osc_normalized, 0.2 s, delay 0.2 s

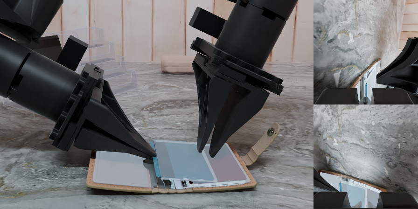R 214 -108 22, -4 42 -91, 9 -90 -42, 12. L 201 -40 18, 7 -87 -49, 4 -49 87, 0. Camera -190 -52 187, 96 0 -29, 0 -100 0

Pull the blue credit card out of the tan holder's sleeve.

[0.000, 0.000, 0.000, 0.000, 0.000, 0.000, 0.64, 0.000, 0.036, 0.003, -0.006, 0.005, -0.018, 1.00]
